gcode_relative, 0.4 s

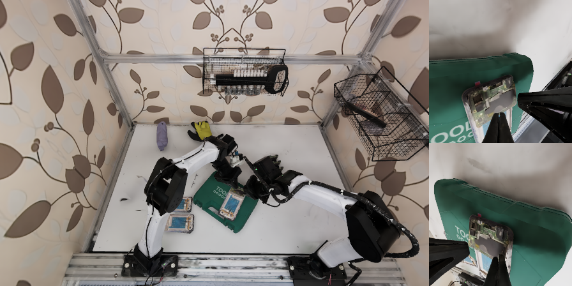R 260 -62 90, 22 48 -85, -41 -75 -53, 0. L 287 -18 100, -27 -48 -83, -41 -72 55, 0. Camera -135 62 899, 63 1 -77, 1 -100 -1

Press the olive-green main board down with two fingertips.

T1 G91 G1 X0.0 Y0.6 Z-7.8 A0.0 B0.0 C0.1 S0.0
T2 G91 G1 X-2.6 Y1.4 Z-16.0 A0.0 B0.1 C0.0 S0.0
